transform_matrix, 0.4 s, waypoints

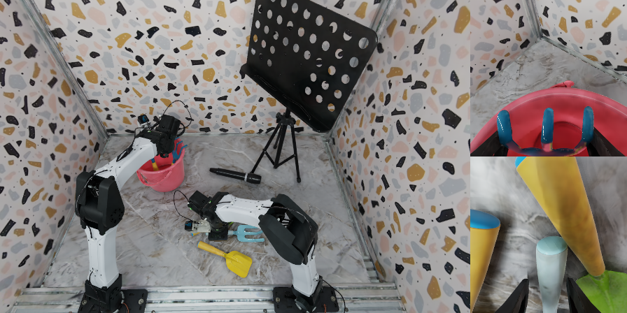R 219 -24 20, 10 0 -99, 99 -1 10, 39. L 512 263 188, 56 60 -57, 67 -73 -12, 73. Camera -134 -67 881, 64 -2 -76, -1 -100 1
right matrix: 0.015 0.995 0.102 0.219 1.000 -0.015 -0.001 -0.024 0.000 0.102 -0.995 0.020; gripper: 0.039
left matrix: 0.489 0.670 0.558 0.512 0.313 -0.732 0.605 0.263 0.814 -0.121 -0.568 0.188; gripper: 0.073

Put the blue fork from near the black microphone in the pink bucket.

right matrix: 0.022 0.994 0.109 0.221 1.000 -0.021 -0.014 -0.026 -0.012 0.109 -0.994 0.018; gripper: 0.038
left matrix: 0.493 0.666 0.559 0.513 0.317 -0.737 0.597 0.262 0.810 -0.117 -0.575 0.185; gripper: 0.032
